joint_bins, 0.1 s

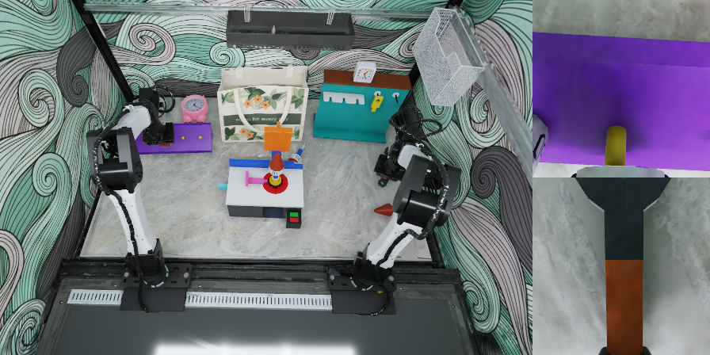R joints -19 102 61 -30 2 3, 353 -439 50, 31 -14 -94, -40 -92 1, 18. L joints 6 120 92 -44 0 0, 469 357 67, 30 3 -95, 11 -99 1, 44. Camera -194 -12 931, 51 0 -86, 1 -100 1

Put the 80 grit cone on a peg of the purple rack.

128 128 128 128 128 128 0 128 128 129 128 128 128 0
